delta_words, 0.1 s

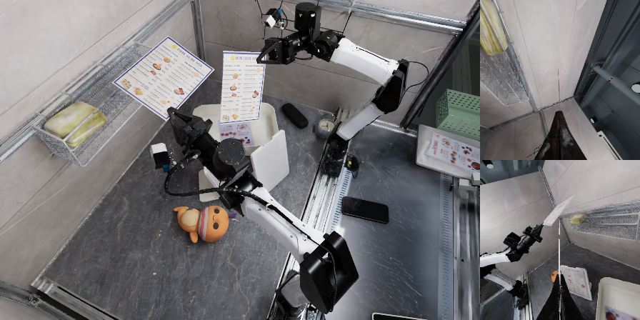R 58 498 741, -81 4 -58, -52 39 76, 1. L -156 465 483, -69 -39 61, 33 -92 -22, 0. Camera 955, 0 80 60, 100 0 0

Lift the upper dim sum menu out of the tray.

R right 20 down 15 near 23 tipaway 6 ccw 10 tipleft 3 close 1 L left 1 down 3 away 2 tipaway 0 close 1
